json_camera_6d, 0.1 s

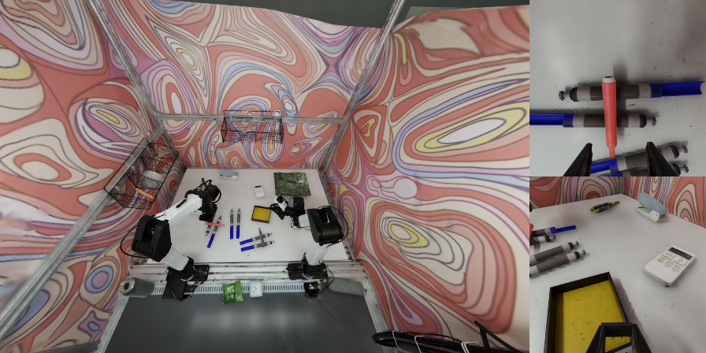R 48 192 945, -85 -14 51, 47 -64 60, 24. L -316 243 875, -13 62 77, 14 -76 63, 44. Camera 921, 3 -66 -75
{"right": {"position": [0.048, 0.192, 0.945], "rotation": [-0.245, -0.754, -0.609, 0.472, -0.642, 0.604], "gripper": 0.024}, "left": {"position": [-0.316, 0.243, 0.875], "rotation": [-0.982, -0.187, -0.010, 0.138, -0.761, 0.635], "gripper": 0.044}}

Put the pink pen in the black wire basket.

{"right": {"position": [0.048, 0.192, 0.945], "rotation": [-0.245, -0.754, -0.610, 0.472, -0.642, 0.604], "gripper": 0.000}, "left": {"position": [-0.313, 0.250, 0.875], "rotation": [-0.987, -0.163, 0.000, 0.122, -0.740, 0.661], "gripper": 0.045}}
